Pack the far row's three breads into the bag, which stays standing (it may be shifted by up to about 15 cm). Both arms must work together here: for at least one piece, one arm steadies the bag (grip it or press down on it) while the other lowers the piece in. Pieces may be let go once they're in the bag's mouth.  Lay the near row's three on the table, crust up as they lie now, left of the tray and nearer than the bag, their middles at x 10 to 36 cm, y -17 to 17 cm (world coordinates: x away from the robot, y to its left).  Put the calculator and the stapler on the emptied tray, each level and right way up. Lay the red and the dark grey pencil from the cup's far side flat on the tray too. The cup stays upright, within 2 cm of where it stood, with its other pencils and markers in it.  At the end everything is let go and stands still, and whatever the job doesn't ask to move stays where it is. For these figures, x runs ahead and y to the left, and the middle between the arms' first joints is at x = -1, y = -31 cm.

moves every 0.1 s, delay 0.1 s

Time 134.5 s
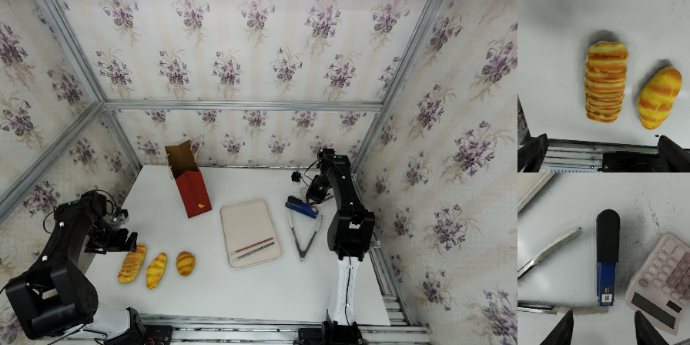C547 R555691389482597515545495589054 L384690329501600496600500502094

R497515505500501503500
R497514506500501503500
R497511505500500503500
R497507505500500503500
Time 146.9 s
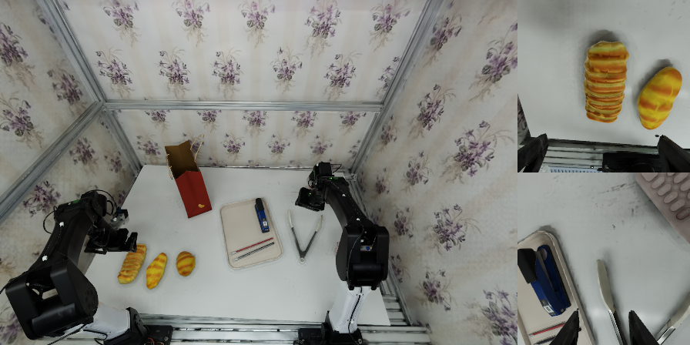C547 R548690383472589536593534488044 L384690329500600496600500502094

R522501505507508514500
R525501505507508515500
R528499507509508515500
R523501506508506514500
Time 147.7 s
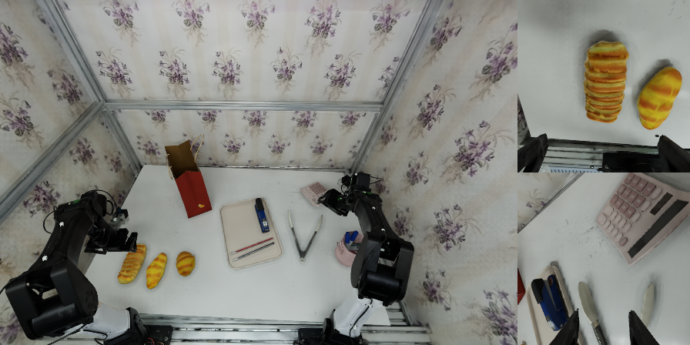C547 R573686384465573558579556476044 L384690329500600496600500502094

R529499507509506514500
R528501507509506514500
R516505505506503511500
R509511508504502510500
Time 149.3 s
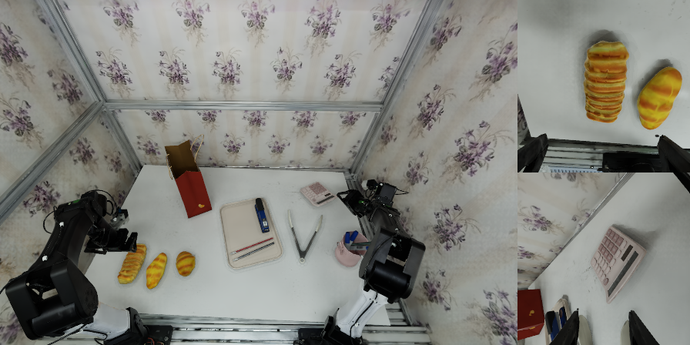C547 R590687391466556575566571477044 L384690329500600496600500502094

R492522501496498505500
R492522501496498505500
R492522501496498505500
R492519500497498504500
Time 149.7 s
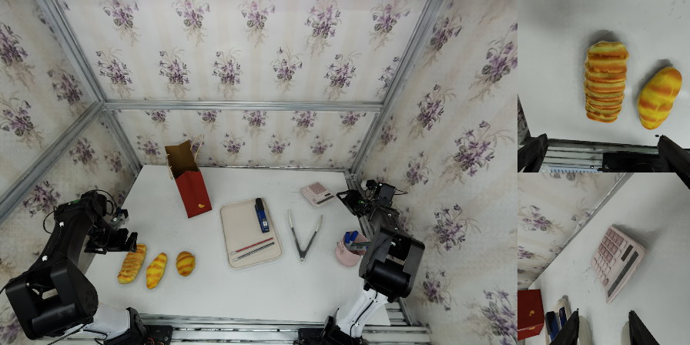C547 R590689391465557574565572476044 L384690329500600496600500502094

R494512499498498503500
R497503500
hold
R501498501
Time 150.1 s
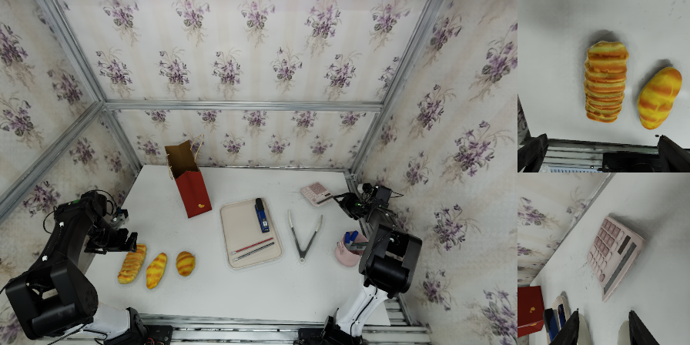C547 R588693391462557573563573476044 L384690329500600496600500502094

R501498501
R501499501
R502499501
R502499501
R501499501
R501498501
R501498501
R501498501
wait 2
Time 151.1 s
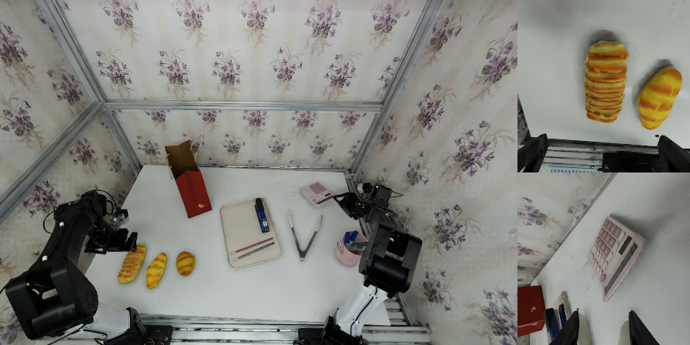C547 R588692391462557573563574476044 L384690329500600496600500502094

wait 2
R501502501499502502500
R501504503497504505500
R502507506495507509500
R502510508493509513500
R501512509491511516500
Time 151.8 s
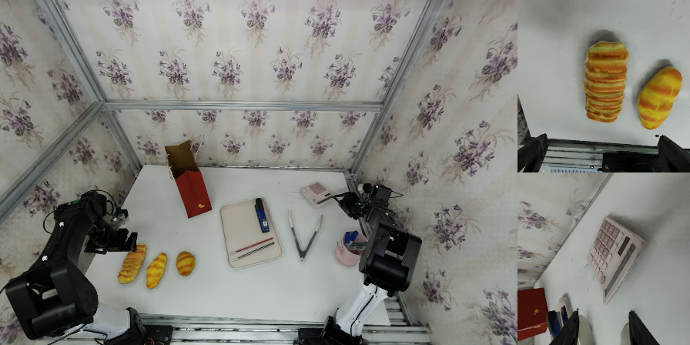C547 R589694392461557573558576471044 L384690329500600496600500502094

R501512510490513518500
R501511511490513518500
R500510511491513518500
R498509511492511516500
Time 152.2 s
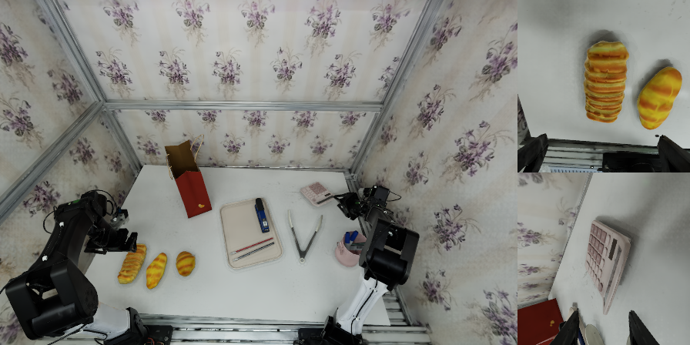C547 R590699395461558572541581458044 L384690329500600496600500502094

R496510511493510514500
R493510514495507510500
R491510516497505507500
R490511517499503504500
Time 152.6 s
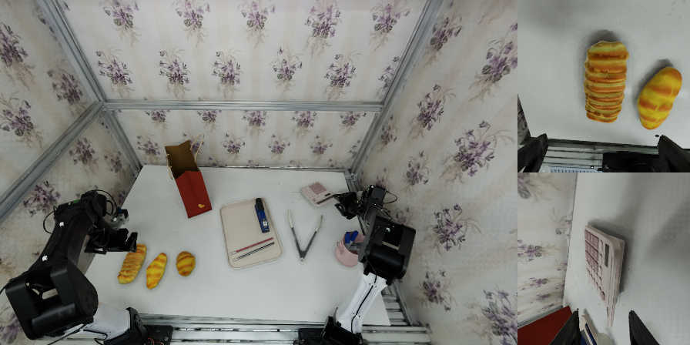C547 R589703398460557572529582451044 L384690329500600496600500502094

R492511516499503502500
R496508512
R497508510
R497507508
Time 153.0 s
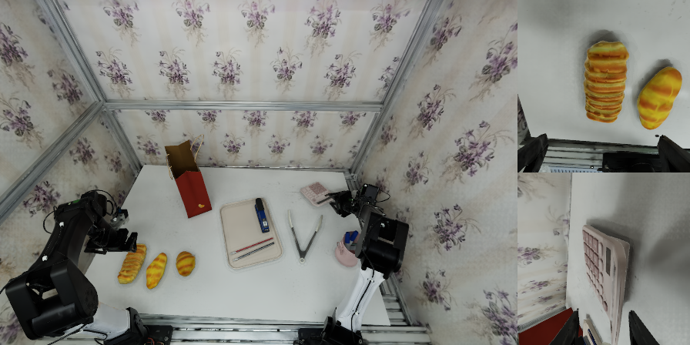C547 R586705402459557571527582450044 L384690329500600496600500502094

R496508508
R496509507
R496509506
R496508505
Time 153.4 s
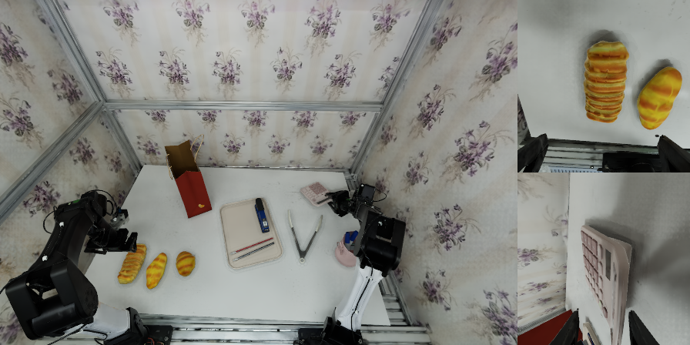C547 R584707404459557571527582450044 L384690329500600496600500502094

R496509504
R497508503
R499508501
R500508500
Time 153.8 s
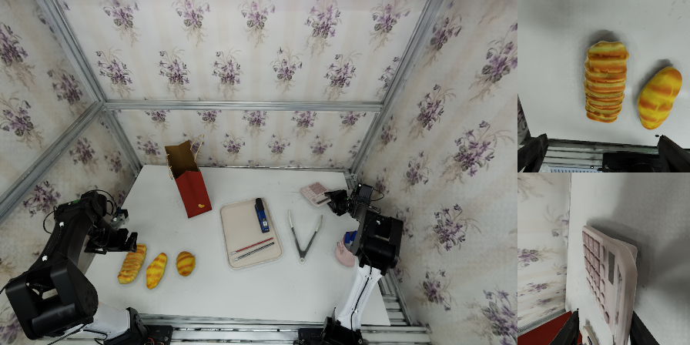C547 R583708405459556572527583451044 L384690329500600496600500502094

R500507499
R500507499
R500507499
R500507498
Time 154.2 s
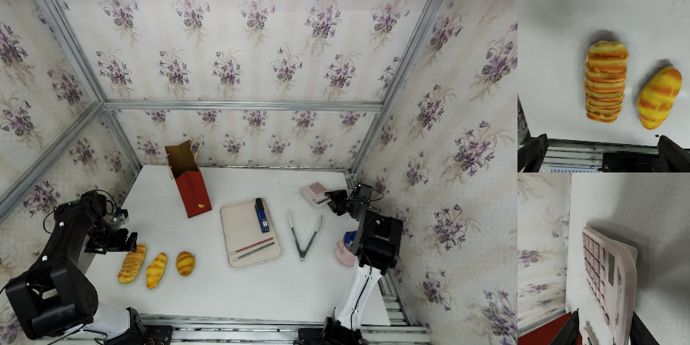C547 R583708405460556573527583451044 L384690329500600496600500502094

R499507498
R499505497
R499504498
R499502499
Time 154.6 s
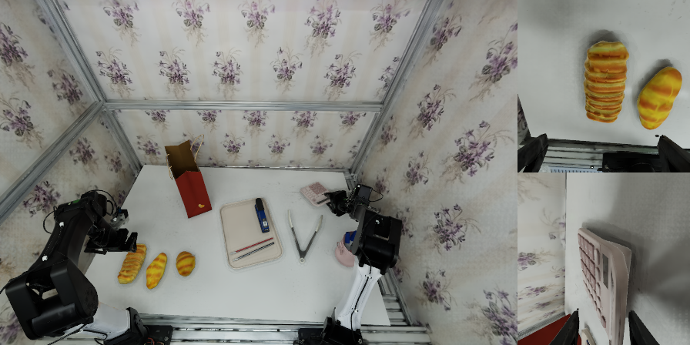C547 R583709405461557572526582450044 L384690329500600496600500502094

hold
hold
hold
R500500500500500500460
R500500500500499500460
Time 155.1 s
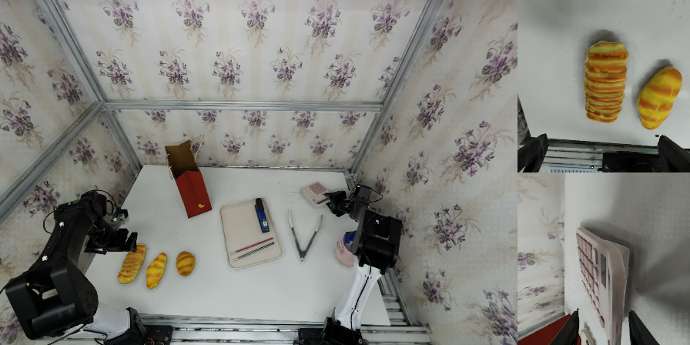C547 R583710405461557572526582449033 L384690329500600496600500502094

R500500500500500500477
R500499500501499500493
R500499500501499500493
R499499500501499500493
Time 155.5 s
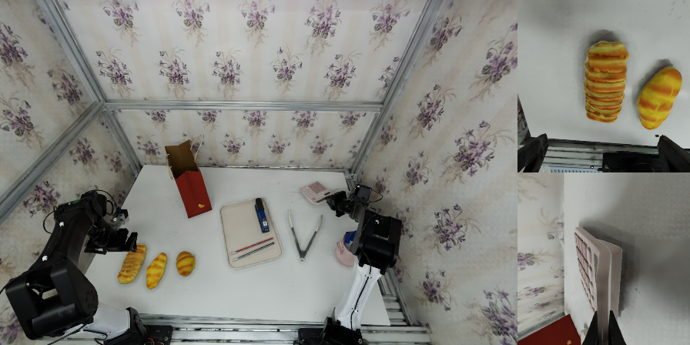C547 R583710405461557572526582449008 L384690329500600496600500502094

R500489498
R501479497
R498463493
R494447489500500500493
R479434485500501499493
R466425484502501498493
R457433485502501498493
